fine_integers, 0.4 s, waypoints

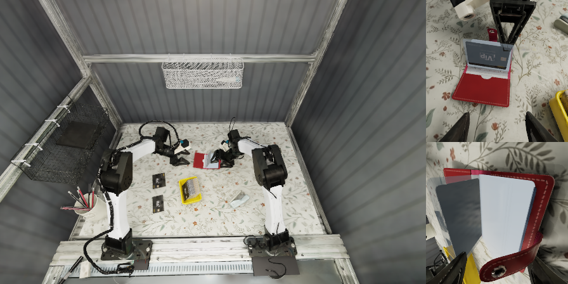R 408 -85 34, 1 65 -76, -1 -76 -65, 67. L 420 73 78, 3 -79 -61, -100 -7 3, 63. Camera -124 -59 886, 63 -1 -78, -2 -100 -1
40802,-8524,3364,-24302,179,-18,6654,41980,7309,7798,17431,-16042,8213,6341

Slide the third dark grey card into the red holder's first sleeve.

40188,-8513,3142,-25200,435,214,7704,39130,12571,9627,18338,-16271,7820,8093
